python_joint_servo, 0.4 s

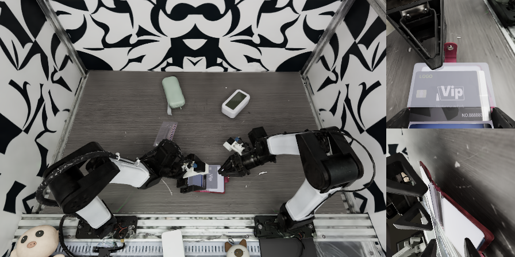R joints 14 101 38 -29 -61 2, 188 -104 43, -23 85 -48, 6 -48 -88, 28. L joints -45 97 27 33 35 30, 170 -25 47, 0 -86 -51, -100 5 -8, 85. Camera -93 18 839, 51 -1 -86, 0 -100 1
right.servo_j([0.239, 1.760, 0.669, -0.508, -1.068, 0.030])
right.gripper.move(0.028)
left.servo_j([-0.791, 1.689, 0.479, 0.567, 0.613, 0.530])
left.gripper.move(0.085)

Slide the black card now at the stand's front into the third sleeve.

right.servo_j([0.245, 1.787, 0.674, -0.441, -1.159, 0.138])
left.servo_j([-0.703, 1.809, 0.395, 0.769, 0.791, 0.524])
left.gripper.move(0.080)
